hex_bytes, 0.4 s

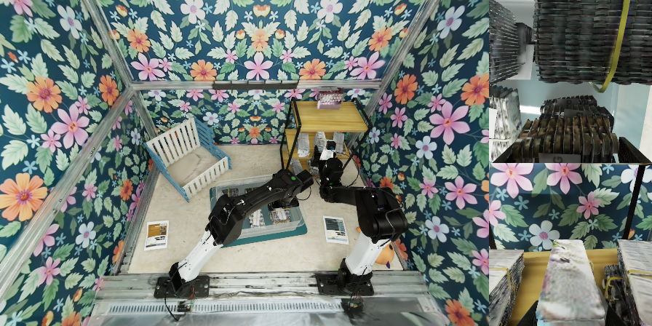R 358 677 642, 11 0 99, 99 0 -11, 48. L 151 788 410, -2 98 21, 99 -1 17, 78. Camera 885, 0 77 63, 100 0 0

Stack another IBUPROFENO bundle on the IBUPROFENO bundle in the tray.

7FF8008057FA8057FD7BC7FF7F780080A800802255
